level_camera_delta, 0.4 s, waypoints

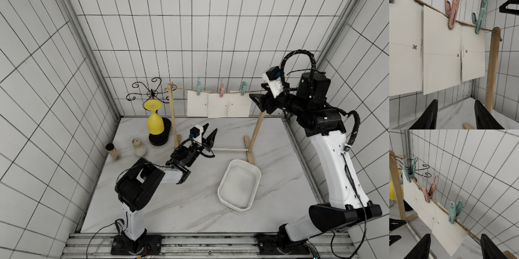R 235 413 533, -54 25 80, 76 -27 60, 58. L 76 613 522, 61 -35 71, 74 -7 -67, 44. Camera 896, 0 76 64, 100 0 0

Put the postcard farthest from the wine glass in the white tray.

R487505492493492496499 L548472510510518494498
